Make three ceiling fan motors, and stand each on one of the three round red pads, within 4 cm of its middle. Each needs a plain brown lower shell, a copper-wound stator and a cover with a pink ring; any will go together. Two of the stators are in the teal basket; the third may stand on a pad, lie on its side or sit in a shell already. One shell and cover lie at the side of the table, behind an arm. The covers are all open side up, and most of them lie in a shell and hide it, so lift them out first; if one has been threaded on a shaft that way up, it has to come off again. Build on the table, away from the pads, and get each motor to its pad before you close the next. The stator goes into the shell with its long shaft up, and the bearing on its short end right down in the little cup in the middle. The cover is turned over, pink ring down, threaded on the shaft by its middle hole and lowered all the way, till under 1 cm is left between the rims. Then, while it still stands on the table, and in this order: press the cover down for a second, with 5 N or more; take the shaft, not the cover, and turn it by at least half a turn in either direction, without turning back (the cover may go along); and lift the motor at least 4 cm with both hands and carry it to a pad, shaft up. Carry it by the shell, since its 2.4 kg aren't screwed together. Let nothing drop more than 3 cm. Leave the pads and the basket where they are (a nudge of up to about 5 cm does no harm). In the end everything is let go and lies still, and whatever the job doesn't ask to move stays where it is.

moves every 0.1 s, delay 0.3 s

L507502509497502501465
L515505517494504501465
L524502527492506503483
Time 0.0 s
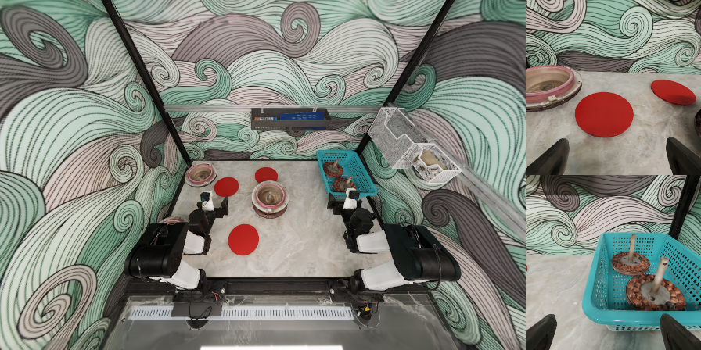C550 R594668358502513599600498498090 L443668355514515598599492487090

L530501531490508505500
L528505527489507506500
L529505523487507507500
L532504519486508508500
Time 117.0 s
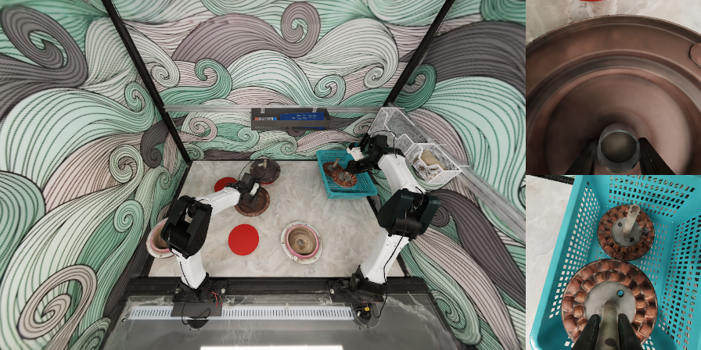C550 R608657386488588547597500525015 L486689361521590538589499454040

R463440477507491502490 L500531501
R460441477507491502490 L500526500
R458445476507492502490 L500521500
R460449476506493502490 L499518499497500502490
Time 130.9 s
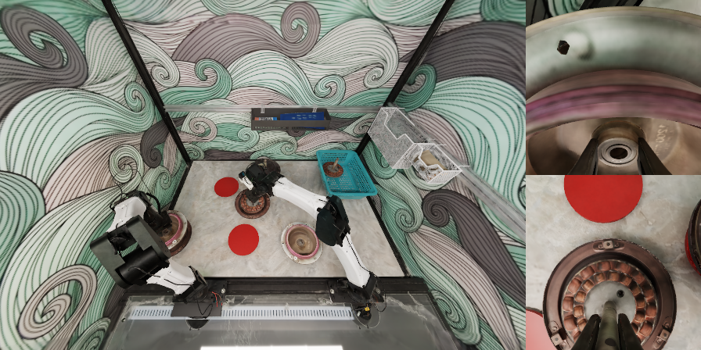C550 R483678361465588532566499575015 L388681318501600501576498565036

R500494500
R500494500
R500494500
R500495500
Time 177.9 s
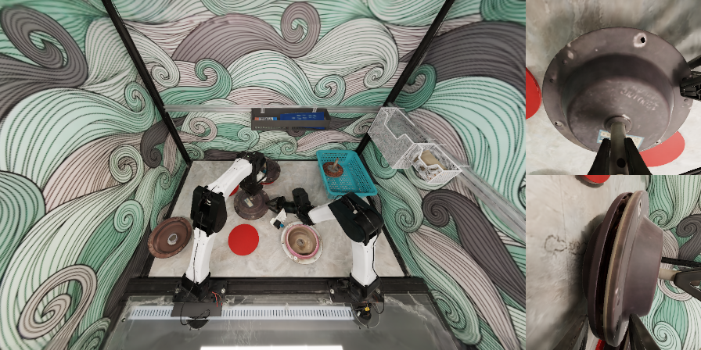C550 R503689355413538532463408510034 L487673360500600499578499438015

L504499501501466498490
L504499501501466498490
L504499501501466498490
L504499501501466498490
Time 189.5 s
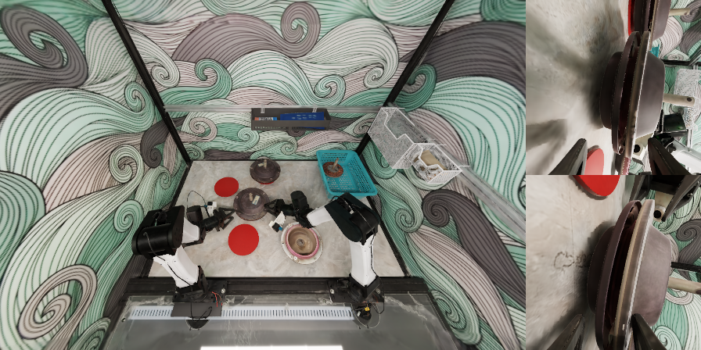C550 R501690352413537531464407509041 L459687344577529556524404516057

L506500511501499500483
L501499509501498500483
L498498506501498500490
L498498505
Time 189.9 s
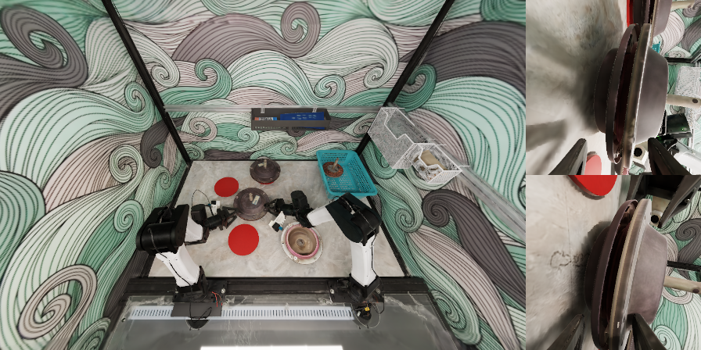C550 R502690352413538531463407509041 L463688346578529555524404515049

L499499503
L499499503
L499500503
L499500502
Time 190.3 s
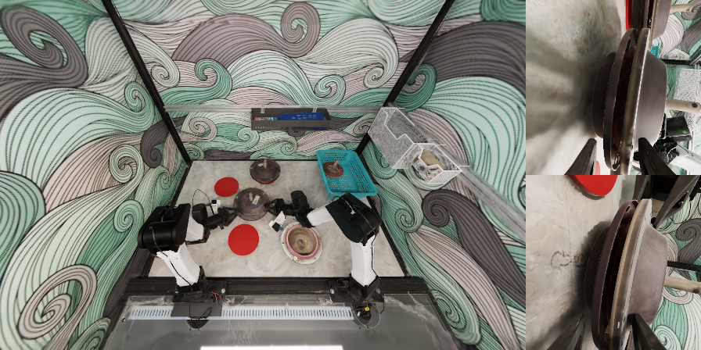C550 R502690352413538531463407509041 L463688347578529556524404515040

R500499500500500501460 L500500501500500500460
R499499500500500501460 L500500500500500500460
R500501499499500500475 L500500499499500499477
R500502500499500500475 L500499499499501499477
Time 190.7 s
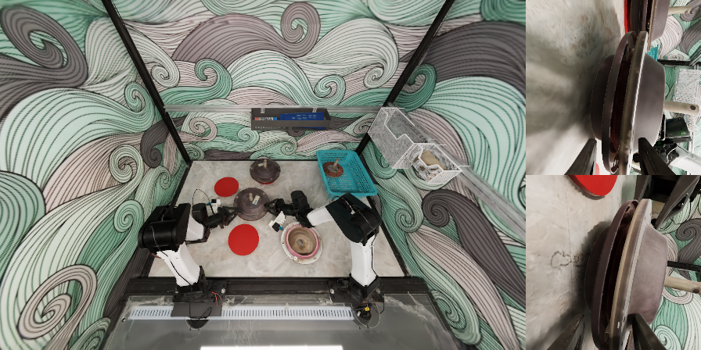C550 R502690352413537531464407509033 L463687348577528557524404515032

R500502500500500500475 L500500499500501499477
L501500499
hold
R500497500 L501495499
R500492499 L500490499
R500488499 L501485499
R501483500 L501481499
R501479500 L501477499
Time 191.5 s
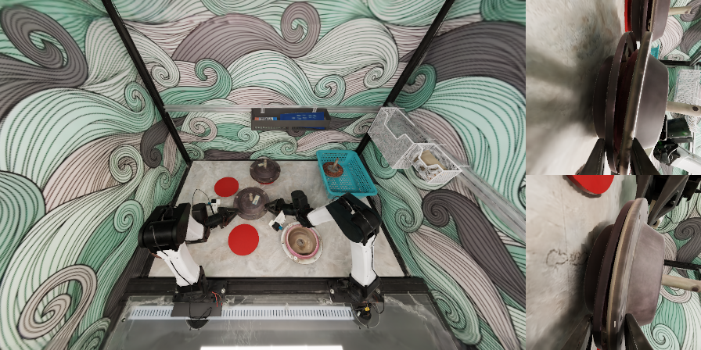C550 R502689352412537532464407509026 L463688348577528557525404515024

R500476500 L501474500
R499478501504499500490 L501476501505501500490
R498479503506498501490 L501477503507501500490
R497480504508498501490 L501478505509501500490
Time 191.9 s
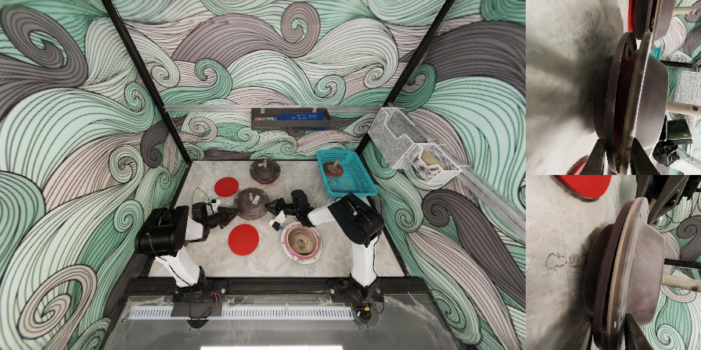C550 R502688351413539530464408514026 L463687347577531555524405520024

R497480504508498501490 L501478506510502500490
R497480504509498501490 L500478506510502501490
R497480504509498501490 L500478506510502501490
R497481505509498502490 L500479506510502501490
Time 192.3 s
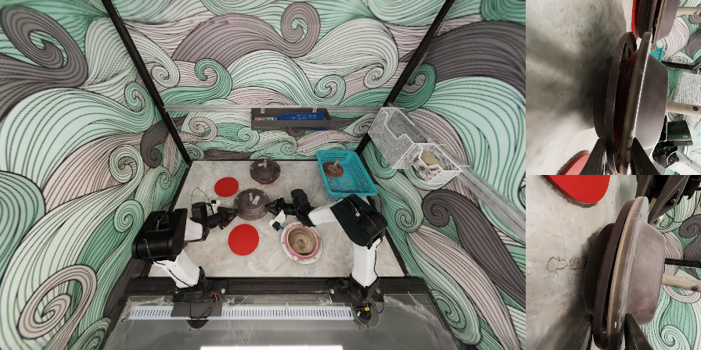C550 R502688351413541529463409517026 L463686346577533555523406524024

R497482506510498502490 L500480508511502501490
R497483507510498502490 L500480509512502501490
R497483507510498502490 L500481509513502501490
R497484507510498502490 L500481509512502501490
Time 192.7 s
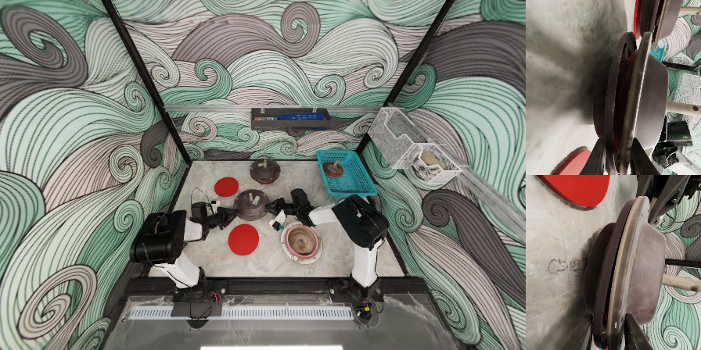C550 R502687350414542528462409519026 L463686345577534554523406527024

R497484507510499502490 L500482509512502501490
R497484507510499503490 L500482509512502501490
R497485507510499503490 L500483509512502501490
R497487506509499502490 L500484509511502501490
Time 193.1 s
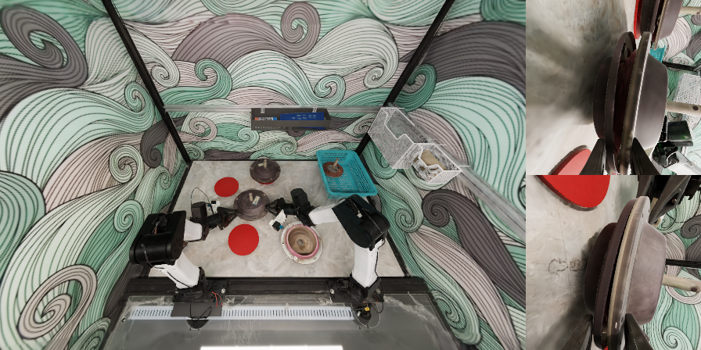C550 R502687350414542528462409519026 L463686345577534554523406527024

R497488505508499502490 L500486508510502501490
R497490504506499502490 L500488507509501500490
R497492503504499502490 L500490506507501500490
R497494502503500502490 L501492505506501500490
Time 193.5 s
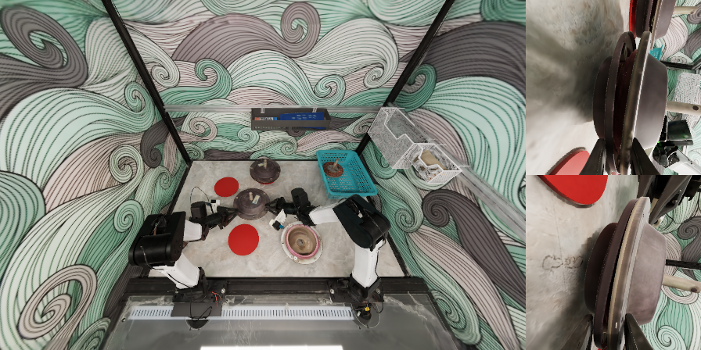C550 R502685351413540529462409515026 L463684346577532555523406523024

R498496501 L501493504504501500490
R498497500 L501494503504501500490
R498497500 L501495502503501500490
R498498499 L501496501
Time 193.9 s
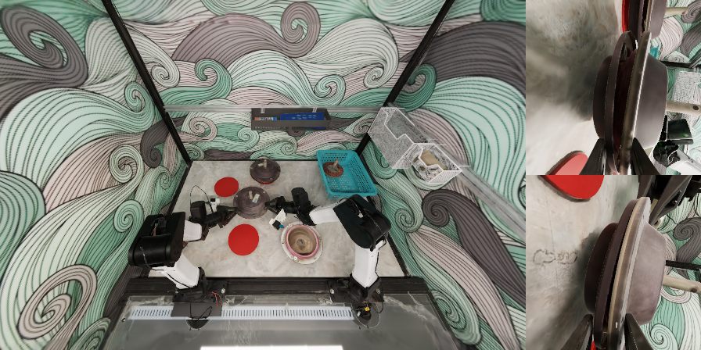C550 R502684352413539531463408511026 L463683347577531556524405519024

R499498499 L501496501
L501496501
L501496501
L501496501
L501496501
L501496501
L501496501
L501496501
L501496501
R498492499499500500490 L502490501501501499490
R497486499 L503484501
R494479499496500499490 L502477500498501499490
R492475500494500498490 L500473500495501498490
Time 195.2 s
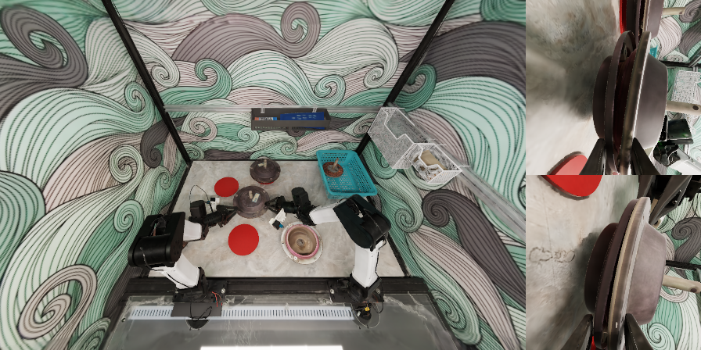C550 R502684352413538531463408510026 L463682347577531556524405518024

R484470507494500497490 L493466505496501498490
R478467513495500497490 L488461509498502498490
R471475518495500497490 L483468513498503497490
R469483520494500497490 L482476515498504496490
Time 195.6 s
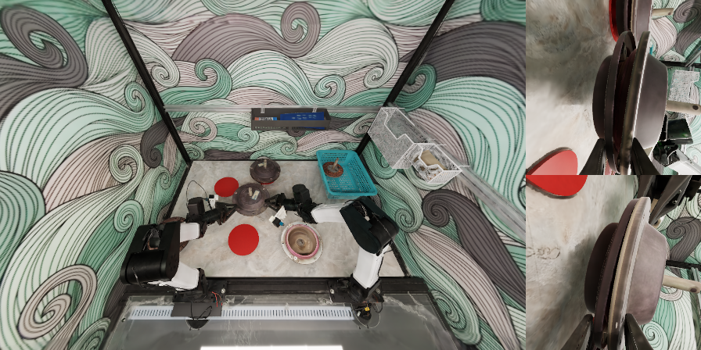C550 R501676353413538531464407510026 L462675348577531556525405518024

R466491522494500497490 L481484516497504496490
R464499524493499497490 L479492516495504495490
R470508518492500497490 L486502511494505495490
R470512518491500497490 L485505511493505494490
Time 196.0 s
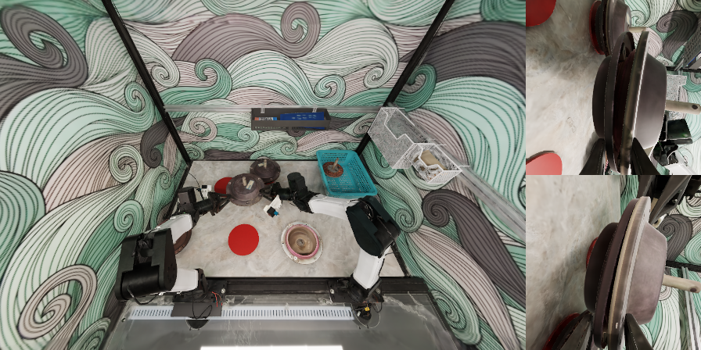C550 R493662361412536531464407507026 L454661355576528559524404515024

R469511520491500497490 L484505512493505493490
R470510519492500497490 L485504512494505493490
R467509522494500498490 L484503514496506493490
R465509523495500498490 L482503515496506493490
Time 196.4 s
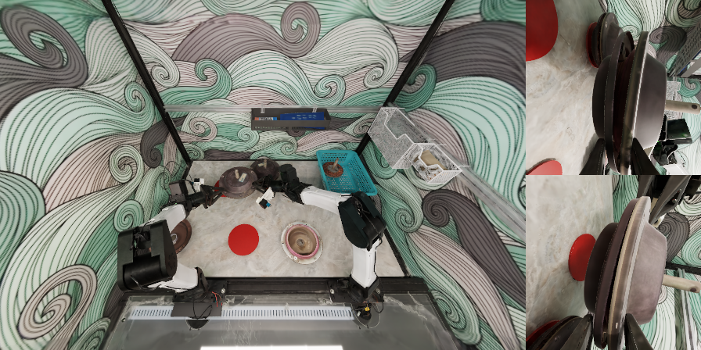C550 R485660367412537530464407507026 L446658361575528560524404516024

R469511521495500498490 L485504513496505493490
R467514521495500498490 L485509513497506492490
R466517520495500498490 L484513513497505491490
R469517519495500499490 L486514512497505491490
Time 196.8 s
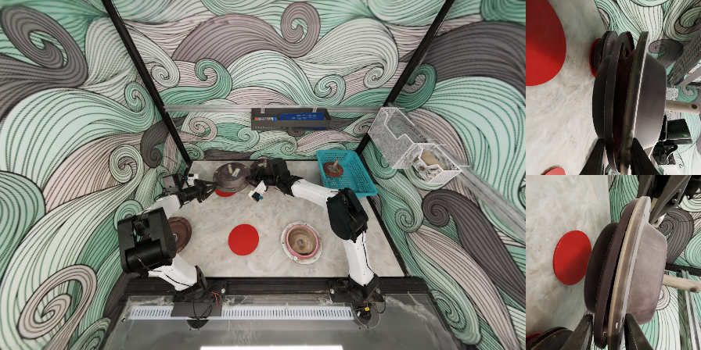C550 R475659376411536529464407506026 L436657369574528561524404516024

R470523518497500500490 L488521512499506492490
R470526517497501501490 L488526512500506493490
R474523514 L491523510501506493490
R478525510499501502490 L498529504500506492490
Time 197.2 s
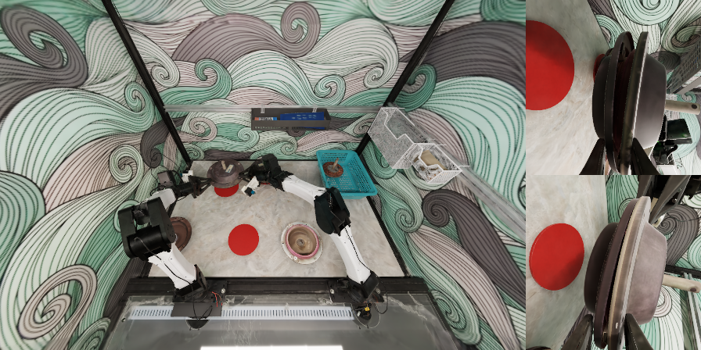C550 R467662383411536528464407504026 L428661375573528563524404515024

R482524507500501503490 L503534498498506492490
R485529505499501502490 L506539494497505491490
R485535504 L508545490496505490490
R488536501498501501490 L511544487495505490490
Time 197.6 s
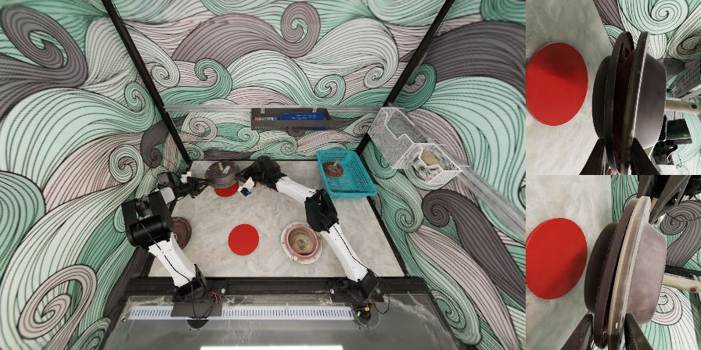C550 R462671387411536528464407504026 L423669380573528563523404515024

R489535499 L512540485495505490490
R490526498 L513530485495506490490
R491523498498501501490 L513525485496506490490
R492522498 L514524485496506490490
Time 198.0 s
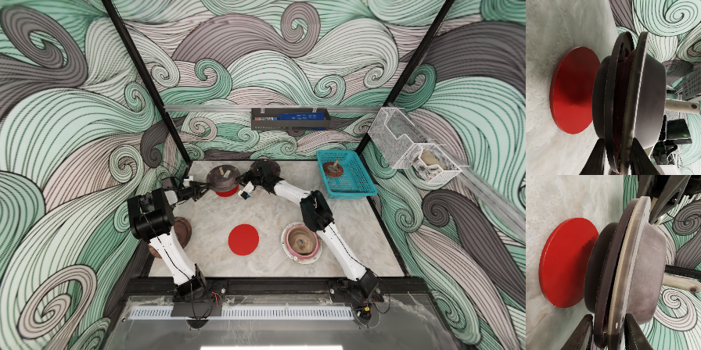C550 R461680388411536527464407505026 L422678380573528563523404516024

R492521498 L514523485496506490490
R494521498 L514522487496505492490
R497521499497501500490 L513521489495505493490
R497518498497501500490 L513518489495504493490
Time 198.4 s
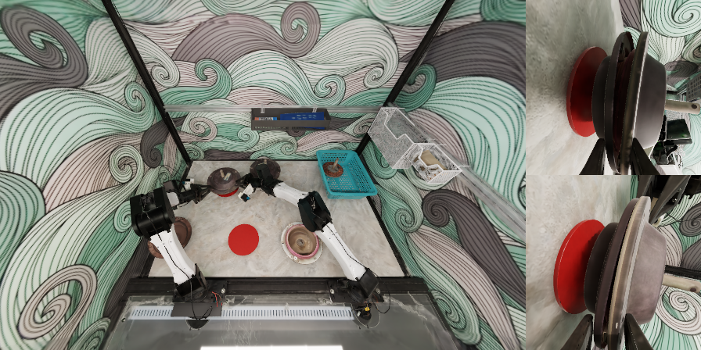C550 R461685388411536527463407505026 L422683380573528563523404516024

R498517498496501500490 L512516491496504495490
R500517498496501500490 L510515494496503496490
R501517498496501500490 L508515496496503498490
R502517498495501500490 L507515498496502499490
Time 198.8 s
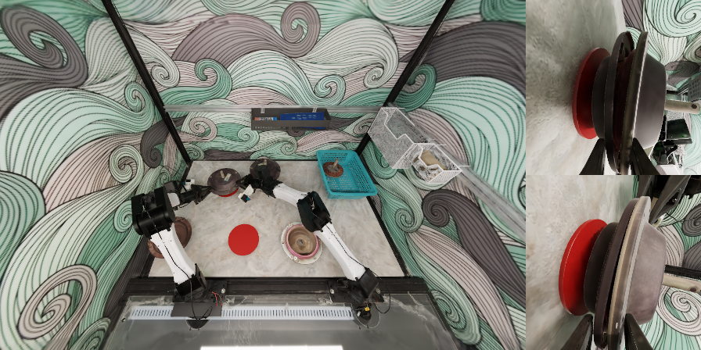C550 R461686389411536527464407505026 L422685381573528563523404515024

R502517498495501499490 L507515498496502499490
R502516498495500499490 L507514498496502498490
R501515498495500499490 L506514498496502498490
R501516497495500499490 L507514498496502498490
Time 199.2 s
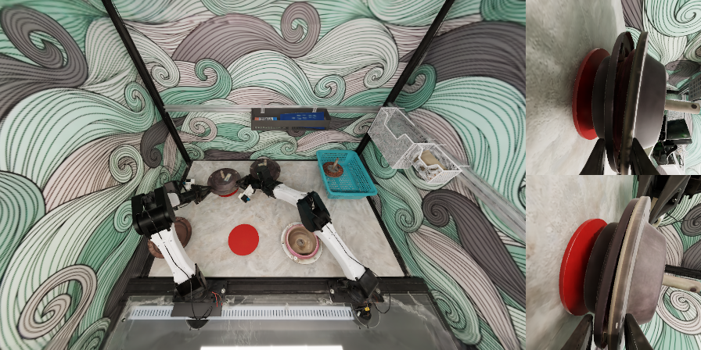C550 R461687389411535528464407504026 L422685381573528563524404515024

R501515497495500499490 L507514498496502498490
R501515497495500499490 L506514498496502498490
R501514497495500499490 L506513497496501498490
R500512496496500499490 L505511496496501498490
R500511496496500499490 L504510495496501498490
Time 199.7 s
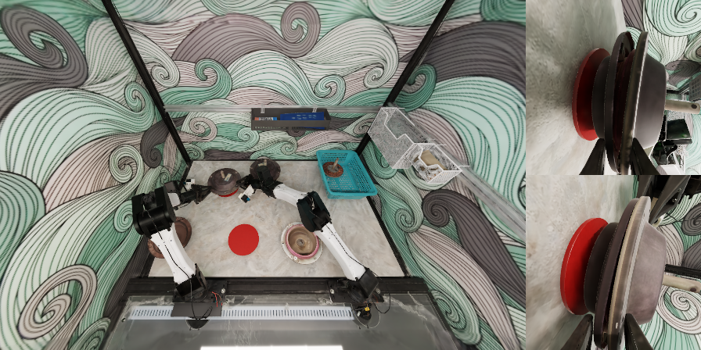C550 R461687389411536528464407505026 L422686381573528562524404515024

R500511496496500499490 L504510495496501498490
R500511496496500499490 L504510495496501498490
R500510496496500499490 L504509495496500498490
R500510496496500499490 L504509495495500498490
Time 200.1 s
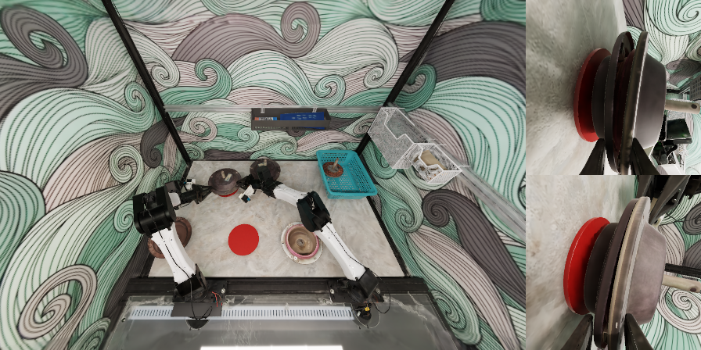C550 R461688389411535528464407505026 L422686382573528562524404514024

R500510496496500499490 L504509495495500498490
R500509497496500499490 L504509495495500498490
R500509497496500498490 L504508495495500498490
R500509497496500498490 L504508495495500498490
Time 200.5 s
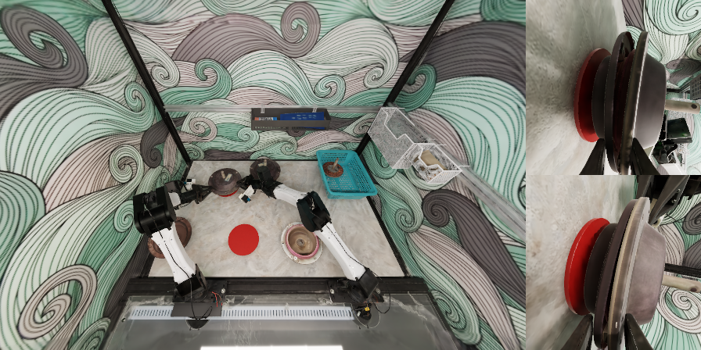C550 R461688389411535528465407505026 L422686382573527562524404513024

R499508497496500498490 L504508495495500498490
R500508497496500498490 L504508495495500498490
R500508497496500498490 L504508495495500498490
R500508497496500498490 L504508495495500498490
R500508497497500498490 L503508495495500498490
R500508498497500498490 L503508495495500498490
R500507498497500498490 L503507495495500498490
R500507498497500498490 L503507495495500498490
R500508498497501498490 L503507496496500498490
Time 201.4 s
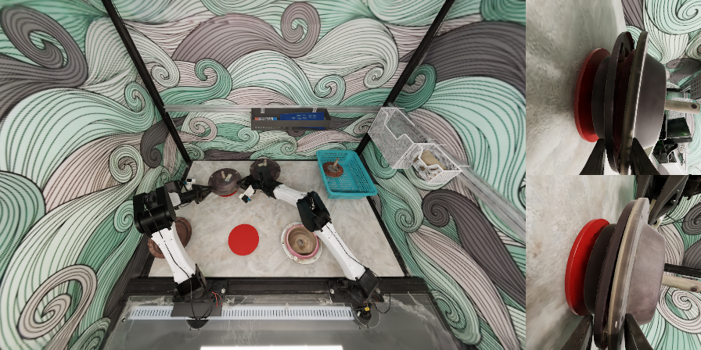C550 R461688389410535527465406505026 L422686382573527562525404513024

R500507498498501498490 L503507496496500498490
R500507498 L503507496496500498490
R500507498 L503507496496499498490
R500507498 L503507496496499498490
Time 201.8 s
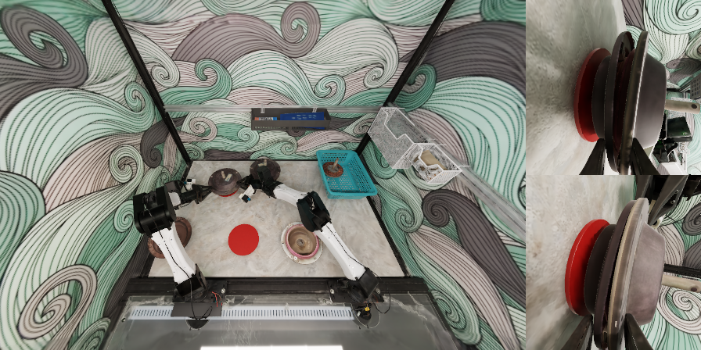C550 R461688389410535527465407505026 L422686382574527562525404513024

R500507498 L503507496496499498490
R500507498 L503507496496499498490
R500507498 L503507496496499498490
R500507498498501498521 L503507496496499498523
R500507498498501499521 L503507496496500498523
R500506498499501499518 L503507496496499499519
R506504505 L490510500495495502500
R507504506 L488511501495494503500
R507504506 L487510502495494503500
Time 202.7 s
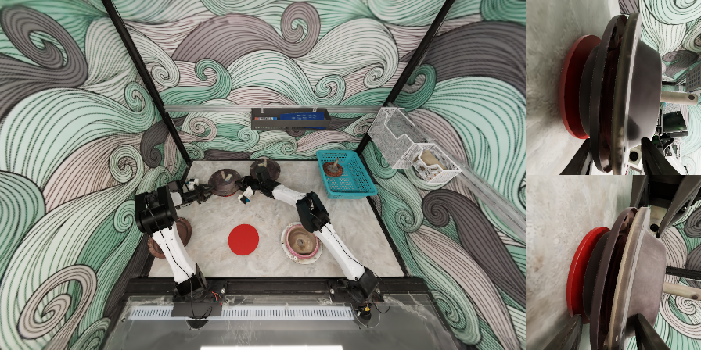C550 R459689387410536526464407507045 L427685381578524558521403511045

R507504505 L487510502496494503500
R507504505 L489509502496494503500
R515499503 L482504496497495503500
R523495499 L475497490498496503500
